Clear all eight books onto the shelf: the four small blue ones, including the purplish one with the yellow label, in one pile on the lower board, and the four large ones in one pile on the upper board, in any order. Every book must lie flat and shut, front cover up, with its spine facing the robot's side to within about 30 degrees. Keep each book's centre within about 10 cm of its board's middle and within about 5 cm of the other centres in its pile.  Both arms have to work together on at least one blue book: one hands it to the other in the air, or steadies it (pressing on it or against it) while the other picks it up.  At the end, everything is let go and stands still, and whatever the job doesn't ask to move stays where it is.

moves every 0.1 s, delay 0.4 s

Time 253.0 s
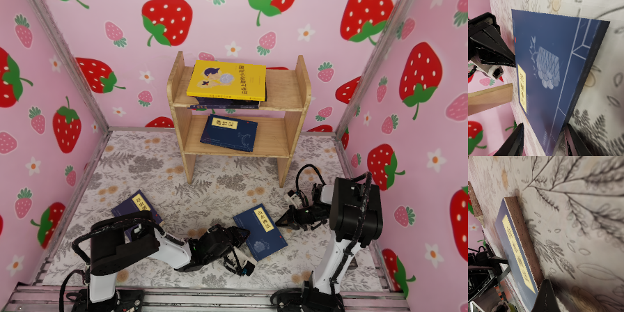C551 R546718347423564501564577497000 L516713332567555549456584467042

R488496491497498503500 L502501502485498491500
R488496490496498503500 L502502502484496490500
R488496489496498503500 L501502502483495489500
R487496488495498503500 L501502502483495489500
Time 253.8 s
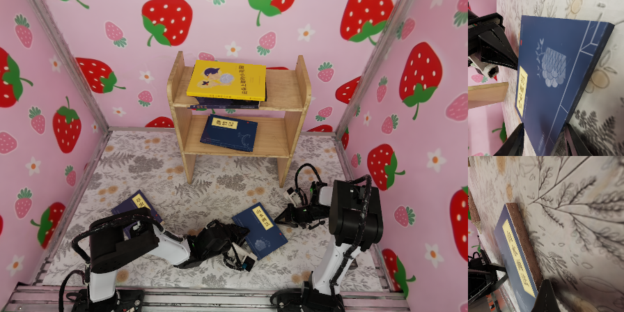C551 R545718349425566506566575500000 L516713333571555544465582454042

R488496483492499504500 L501504502482499491500
R487496483492499505500 L501504502482501491500
R487496483492498505500 L501505501482502492500
R487496482492498505500 L502505501483503493500
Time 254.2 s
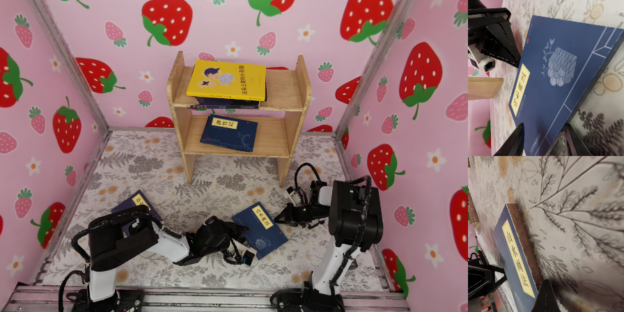C551 R545718350426566507567575502000 L516713334573555540474577442042

R487496482492498505500 L502506502483503494500
R487496483492499505500 L503506502483503495500
R487496482492499505500 L503506502483503495500
R486496482492498505500 L503507501485506497500
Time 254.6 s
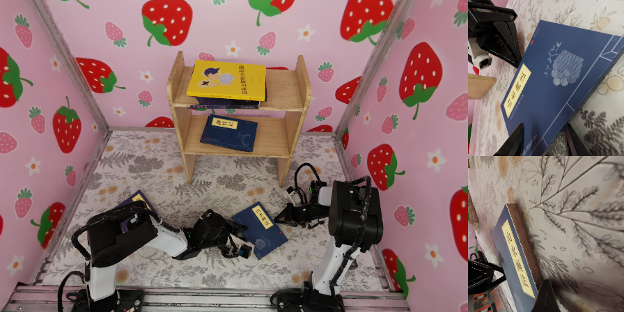C551 R545718350426567507567574501000 L515713335578555531479569431041

R486496482492498505500 L504507501488509498500
R486496482492498505500 L504507501490511500500
R486496482492498505500 L505507500492512501500
R485496481492498505500 L504507501494513501500
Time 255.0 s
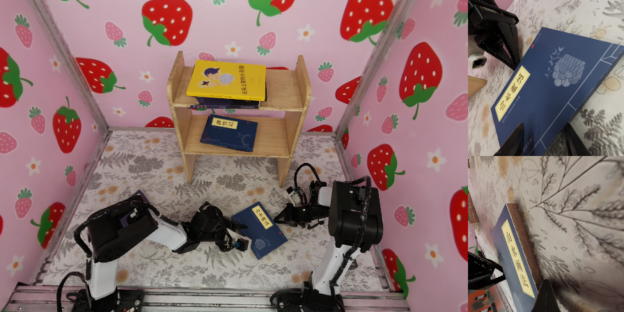C551 R545718350426567507567574501000 L515714335582554519479559422041

R485496481492498505500 L504507502496513501500
R486496482492499505500 L504506503499514501500
R487496483492499505500 L504506504501515502500
R487496483492499505500 L504506505503516502500
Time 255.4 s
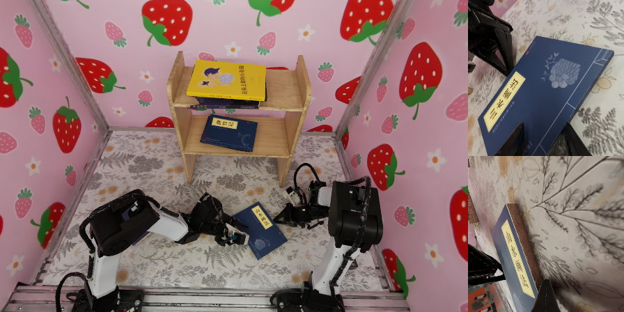C551 R544718350426567507567574502000 L515714335585553501471550418042

R487496483492498505500 L504505505505516501500
R487496483493498505500 L504505506508513500500
R488496483493498505500 L503505506511509500500
R488496484493499505500 L503503507519510498500
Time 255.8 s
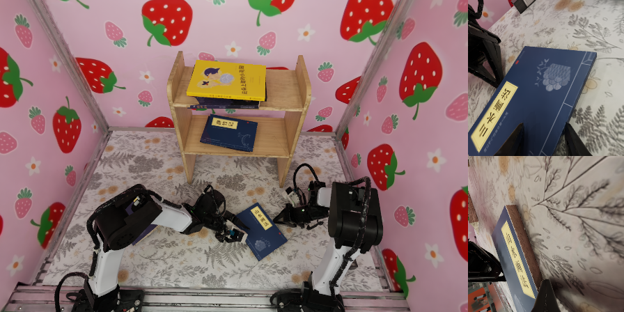C551 R544718349426567507567574502000 L516714334584552483457544421042

R489496485493499505500 L504502508527512495500
R491496486493499505500 L505501509531511494500
R491496487493499504500 L505500509534510494500
R491496487494499504500 L505499510535508494500
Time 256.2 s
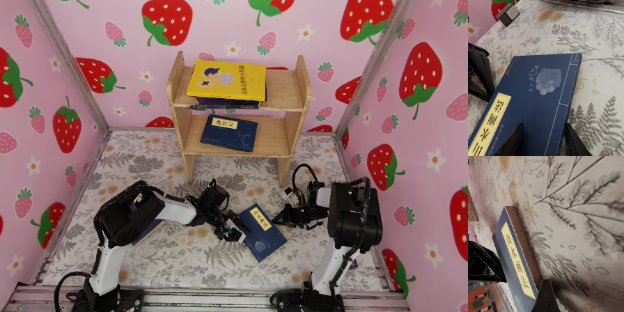C551 R543718349426566506567574502000 L516714332581551470446544428042

R492496488494499504500 L505498510537507494500
R493496489494500504500 L504494511538502495500
R496496494496500503500 L503490512538497496500
R502498505 L501487513532488499500
